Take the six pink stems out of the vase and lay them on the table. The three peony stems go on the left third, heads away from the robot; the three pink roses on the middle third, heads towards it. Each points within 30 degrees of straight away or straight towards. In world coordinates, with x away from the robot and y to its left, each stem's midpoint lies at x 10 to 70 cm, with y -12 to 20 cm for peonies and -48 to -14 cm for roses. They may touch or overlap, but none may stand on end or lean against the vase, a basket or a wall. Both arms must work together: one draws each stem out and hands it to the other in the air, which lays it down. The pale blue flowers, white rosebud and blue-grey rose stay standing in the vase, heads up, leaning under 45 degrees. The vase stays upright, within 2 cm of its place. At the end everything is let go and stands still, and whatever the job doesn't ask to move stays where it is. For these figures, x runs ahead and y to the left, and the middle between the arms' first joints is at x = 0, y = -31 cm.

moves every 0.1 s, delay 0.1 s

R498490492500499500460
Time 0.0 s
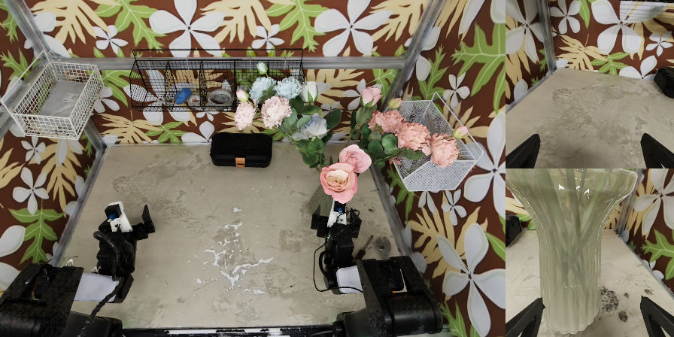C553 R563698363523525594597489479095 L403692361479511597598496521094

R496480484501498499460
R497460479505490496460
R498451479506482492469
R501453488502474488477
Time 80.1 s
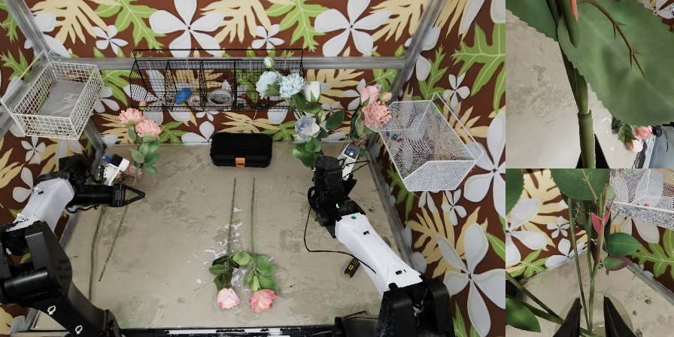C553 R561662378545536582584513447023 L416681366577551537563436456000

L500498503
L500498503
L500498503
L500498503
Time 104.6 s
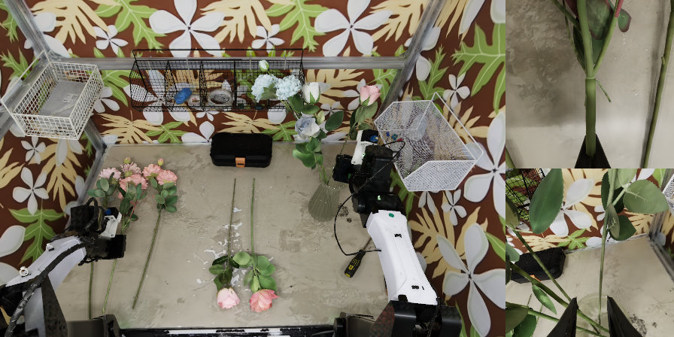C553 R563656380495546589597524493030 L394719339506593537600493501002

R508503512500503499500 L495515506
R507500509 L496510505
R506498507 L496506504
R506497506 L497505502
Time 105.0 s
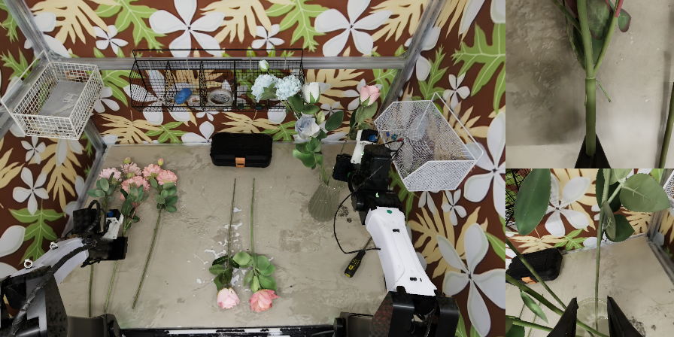C553 R564658382496547588597524492030 L394722340505592539600494500002

R506498506 L497505501
R506498506 L498505500
R505497505 L498505499
R503496503 L499504499
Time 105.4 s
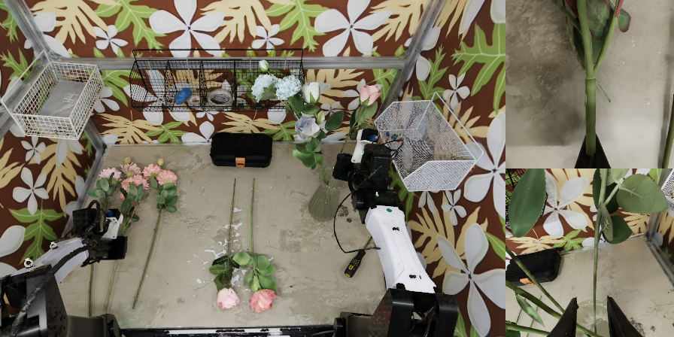C553 R565658383498547588597523490030 L393722341505592539600495500002

R501497501 L499502500
hold
hold
hold
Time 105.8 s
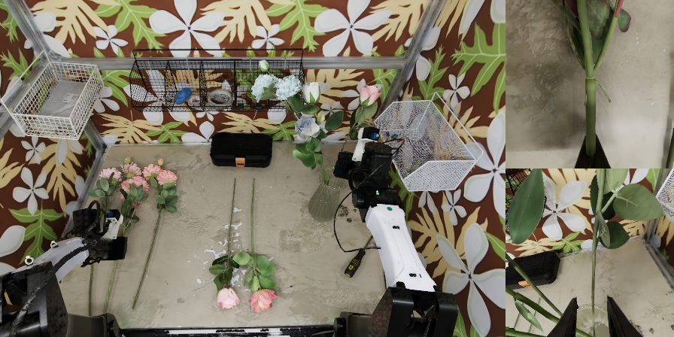C553 R565657383498546589597523490030 L393723341505592538600494500002

hold
hold
R500504508 L500500500500500499535
R501508516 L500500500500500499535
R501511523500500501500 L500493497499500499523
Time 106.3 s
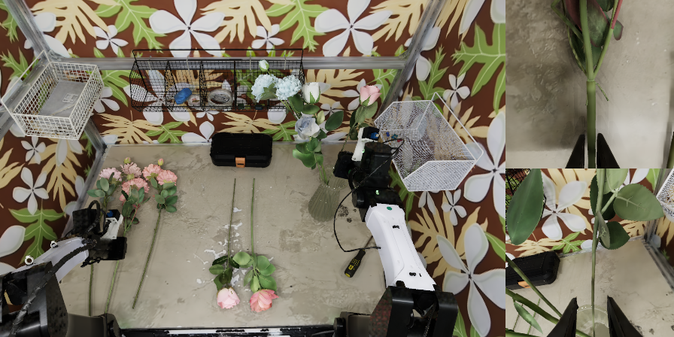C553 R565658385498546589597523490030 L393723341505592539600495500034

R500512525 L501486494
R499507521 L501472491
R498502518 L500458489
R498498513 L501454490
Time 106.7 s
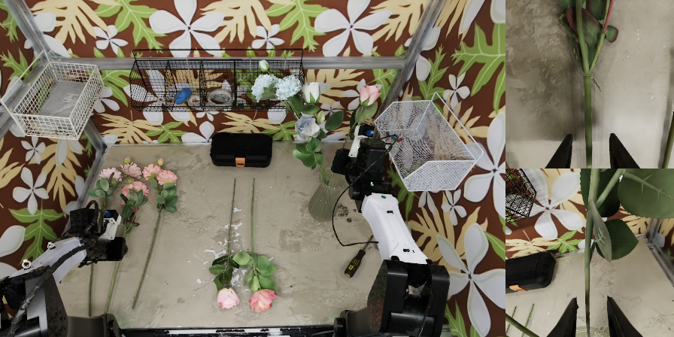C553 R566663392499548588597523489030 L392718339504592539600495500035

R498498511 L503460488
R498498507 L505478486497501498500
R497499504 L506490487496501497500
R497499502 L505496490497501498500
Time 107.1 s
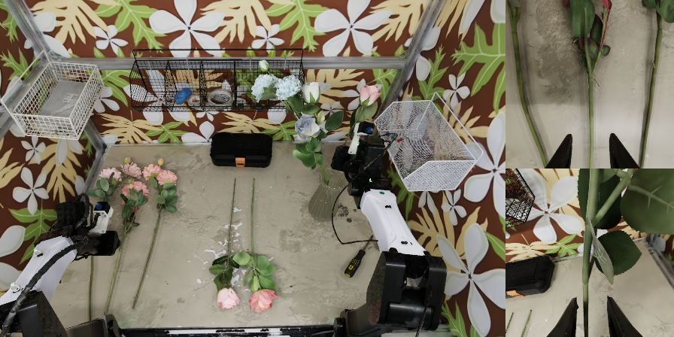C553 R567663394499547588597522489030 L391709338504592540600496500035

R497499501 L504496494
R497499501 L503495496
R497499501 L503495497
R497499501 L503494498
